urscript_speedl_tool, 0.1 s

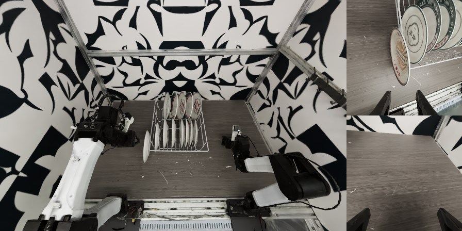R 380 737 426, 20 44 88, 98 -14 -15, 90. L -179 568 300, 34 88 32, 94 -32 -13, 34. Camera 803, 1 78 63, 100 -1 0

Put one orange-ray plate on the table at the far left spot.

speedl(in_tool([0.000, 0.000, 0.000, 0.00, 0.00, 0.00]), a=5) # right
rq_move(0) # right
speedl(in_tool([0.001, 0.005, 0.025, 0.00, -0.01, 0.02]), a=5) # left
rq_move(160) # left
